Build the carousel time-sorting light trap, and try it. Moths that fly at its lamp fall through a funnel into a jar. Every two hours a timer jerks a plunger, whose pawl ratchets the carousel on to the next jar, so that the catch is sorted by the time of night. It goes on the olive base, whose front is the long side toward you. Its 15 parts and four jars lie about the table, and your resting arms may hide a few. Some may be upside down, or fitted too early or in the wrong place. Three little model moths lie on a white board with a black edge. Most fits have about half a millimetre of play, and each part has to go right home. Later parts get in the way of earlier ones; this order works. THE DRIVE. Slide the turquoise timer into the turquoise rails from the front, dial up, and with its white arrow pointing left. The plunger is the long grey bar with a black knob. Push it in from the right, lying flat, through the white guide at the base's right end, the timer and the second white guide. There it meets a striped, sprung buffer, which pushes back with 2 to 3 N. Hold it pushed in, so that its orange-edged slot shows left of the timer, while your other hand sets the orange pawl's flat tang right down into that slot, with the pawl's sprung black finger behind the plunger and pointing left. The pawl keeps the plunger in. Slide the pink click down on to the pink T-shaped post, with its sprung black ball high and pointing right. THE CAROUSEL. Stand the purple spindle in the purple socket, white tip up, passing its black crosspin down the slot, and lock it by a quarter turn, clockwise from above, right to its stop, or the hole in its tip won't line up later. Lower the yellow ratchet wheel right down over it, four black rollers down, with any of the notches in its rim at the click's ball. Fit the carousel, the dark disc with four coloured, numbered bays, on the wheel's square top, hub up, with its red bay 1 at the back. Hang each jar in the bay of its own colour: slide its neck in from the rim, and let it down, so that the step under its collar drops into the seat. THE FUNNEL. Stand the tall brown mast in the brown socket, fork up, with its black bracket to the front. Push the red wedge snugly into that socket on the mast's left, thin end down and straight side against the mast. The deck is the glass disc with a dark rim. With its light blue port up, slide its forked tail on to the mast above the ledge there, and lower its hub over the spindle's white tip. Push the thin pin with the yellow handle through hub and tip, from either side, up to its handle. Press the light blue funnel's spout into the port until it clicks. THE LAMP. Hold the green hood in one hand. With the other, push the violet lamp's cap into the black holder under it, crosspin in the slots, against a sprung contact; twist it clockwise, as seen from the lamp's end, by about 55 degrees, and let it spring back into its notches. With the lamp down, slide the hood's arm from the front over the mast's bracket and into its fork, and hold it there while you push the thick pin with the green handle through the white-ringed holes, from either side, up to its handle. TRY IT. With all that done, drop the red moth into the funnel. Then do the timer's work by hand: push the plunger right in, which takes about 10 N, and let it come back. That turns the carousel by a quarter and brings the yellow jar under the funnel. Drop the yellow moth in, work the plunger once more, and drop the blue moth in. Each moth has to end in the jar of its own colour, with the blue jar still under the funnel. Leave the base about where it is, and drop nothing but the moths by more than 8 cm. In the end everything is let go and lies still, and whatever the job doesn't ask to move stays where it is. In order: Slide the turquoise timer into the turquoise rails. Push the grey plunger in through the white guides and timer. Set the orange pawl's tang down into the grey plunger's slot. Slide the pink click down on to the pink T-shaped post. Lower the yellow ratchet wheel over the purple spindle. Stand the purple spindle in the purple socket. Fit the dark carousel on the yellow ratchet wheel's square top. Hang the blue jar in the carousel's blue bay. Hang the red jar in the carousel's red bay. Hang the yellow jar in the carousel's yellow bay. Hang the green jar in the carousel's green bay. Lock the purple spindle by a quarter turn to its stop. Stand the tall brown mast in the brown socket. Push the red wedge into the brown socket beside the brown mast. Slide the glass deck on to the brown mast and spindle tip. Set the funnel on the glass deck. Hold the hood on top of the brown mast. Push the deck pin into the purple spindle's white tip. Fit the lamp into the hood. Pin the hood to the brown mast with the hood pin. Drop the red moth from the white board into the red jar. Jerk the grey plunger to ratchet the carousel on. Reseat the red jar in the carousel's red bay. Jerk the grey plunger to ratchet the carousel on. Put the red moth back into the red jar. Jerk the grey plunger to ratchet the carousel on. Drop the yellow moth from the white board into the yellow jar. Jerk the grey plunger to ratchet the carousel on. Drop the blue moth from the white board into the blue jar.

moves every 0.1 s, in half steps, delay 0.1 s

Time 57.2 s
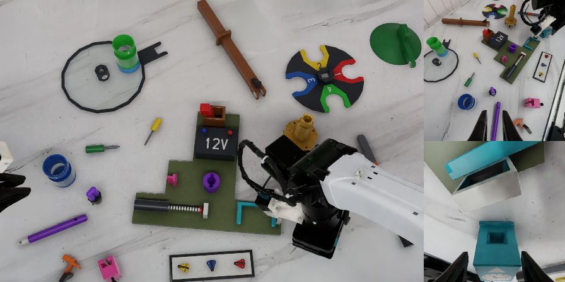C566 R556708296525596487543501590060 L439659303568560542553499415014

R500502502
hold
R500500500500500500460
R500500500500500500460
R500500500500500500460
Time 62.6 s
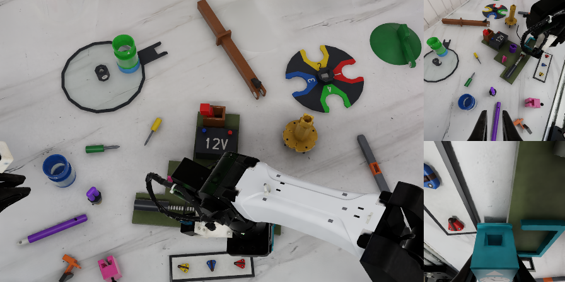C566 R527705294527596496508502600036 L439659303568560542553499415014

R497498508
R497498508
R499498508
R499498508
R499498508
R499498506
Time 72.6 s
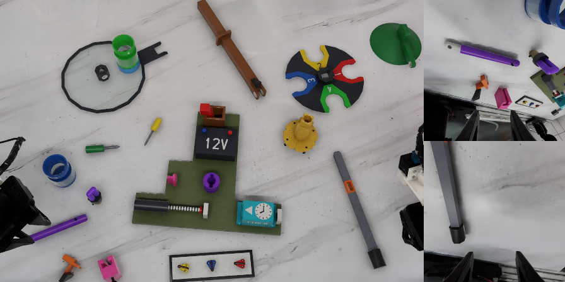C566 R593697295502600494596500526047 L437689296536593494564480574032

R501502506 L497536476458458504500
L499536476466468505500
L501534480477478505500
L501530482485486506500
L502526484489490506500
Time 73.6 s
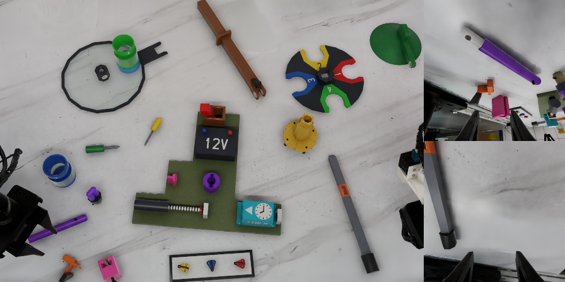C566 R593698296502600496596499526047 L437698293538591484547496588032

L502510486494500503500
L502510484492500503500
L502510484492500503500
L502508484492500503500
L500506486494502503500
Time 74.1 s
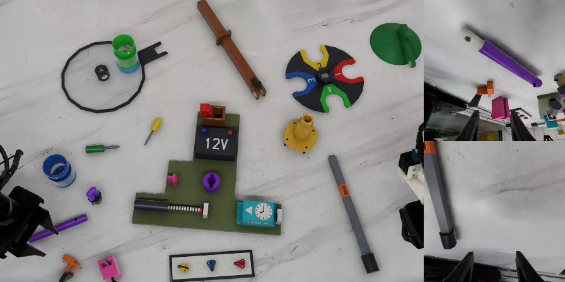C566 R593698296502600496596499526047 L438699293538591484546497589032

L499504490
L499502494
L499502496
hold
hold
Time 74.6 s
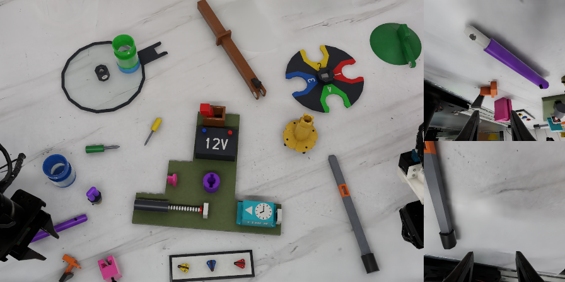C566 R593698296502600496596499526047 L437699292536591482547499588032

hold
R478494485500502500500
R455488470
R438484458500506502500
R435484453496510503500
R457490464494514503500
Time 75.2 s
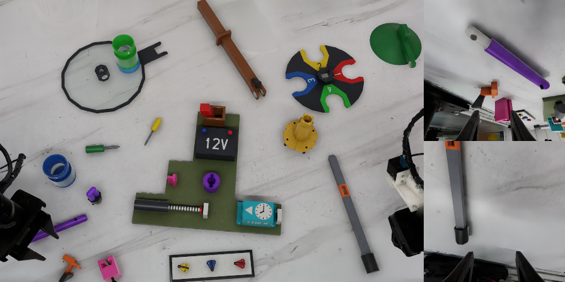C566 R585695292502600499596498529047 L437699292536591482547499588032

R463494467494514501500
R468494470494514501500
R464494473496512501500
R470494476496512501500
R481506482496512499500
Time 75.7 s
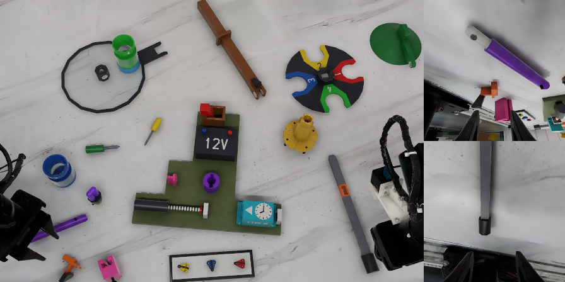C566 R578693287501600497596500527047 L437699292536591482547499588032

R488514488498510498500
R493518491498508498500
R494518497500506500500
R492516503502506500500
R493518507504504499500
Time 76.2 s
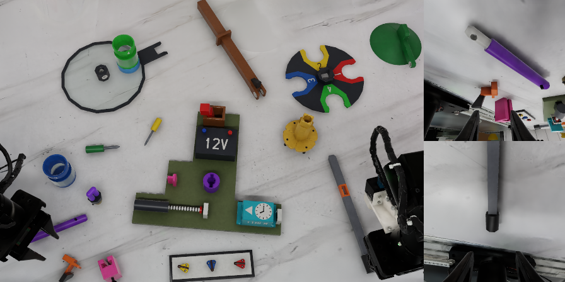C566 R576696283502600494597500523047 L437699292536591482547499588032

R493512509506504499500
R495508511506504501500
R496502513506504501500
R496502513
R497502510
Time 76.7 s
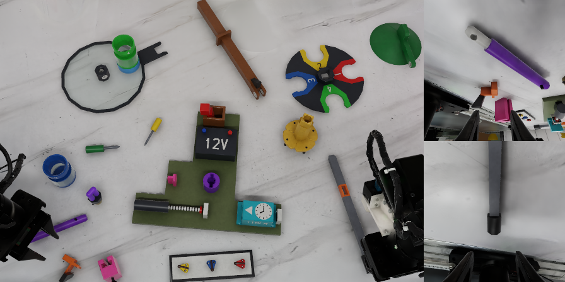C566 R576697283501600495597500523047 L437699292536591482547499588032

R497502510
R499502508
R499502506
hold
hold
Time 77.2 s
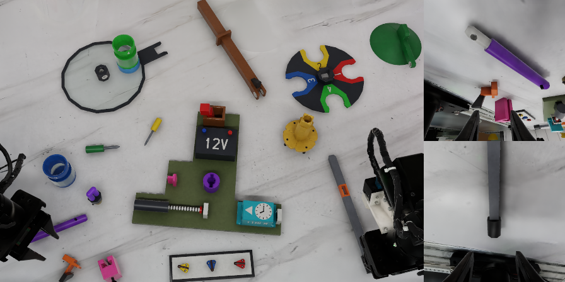C566 R575697284501600497598500521047 L437699292536591482547499588032

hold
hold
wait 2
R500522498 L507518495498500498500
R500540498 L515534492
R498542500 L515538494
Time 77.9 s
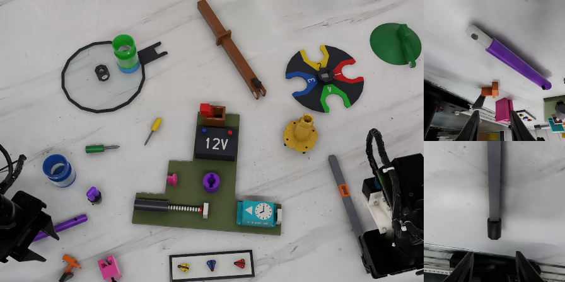C566 R575700283501600495598500522047 L438701290537591480548500588032

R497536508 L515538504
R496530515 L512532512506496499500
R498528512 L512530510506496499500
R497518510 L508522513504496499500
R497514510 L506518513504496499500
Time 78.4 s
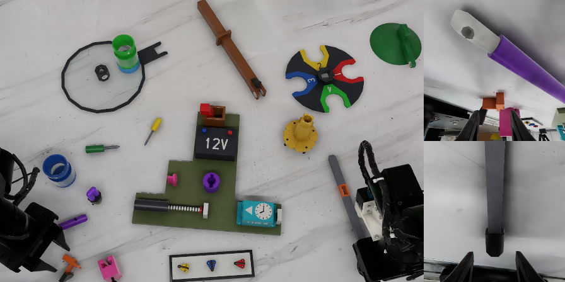C566 R575707283502600494598500522047 L441707288537590479548501587032

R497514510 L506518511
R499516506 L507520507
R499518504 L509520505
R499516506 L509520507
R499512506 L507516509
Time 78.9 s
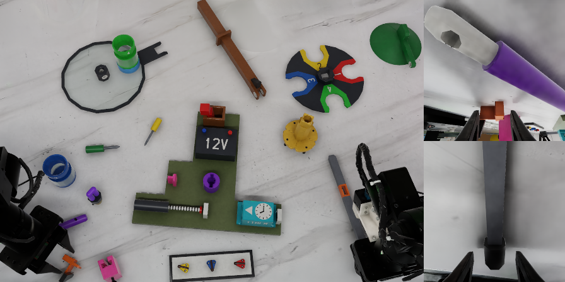C566 R575711283501600495598500522047 L442710288537590479548500587032

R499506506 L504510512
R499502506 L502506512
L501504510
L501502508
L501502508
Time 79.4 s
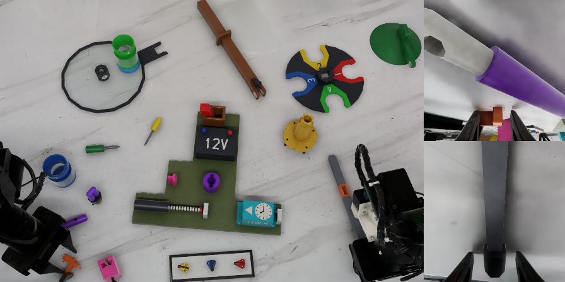C566 R575711284501600496598500522047 L443711288537591480548500588032

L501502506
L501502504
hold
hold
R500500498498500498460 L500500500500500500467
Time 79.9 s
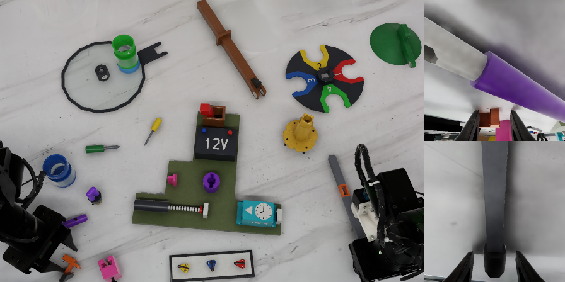C566 R575711284501600496598500522047 L443712289538591481547499588032

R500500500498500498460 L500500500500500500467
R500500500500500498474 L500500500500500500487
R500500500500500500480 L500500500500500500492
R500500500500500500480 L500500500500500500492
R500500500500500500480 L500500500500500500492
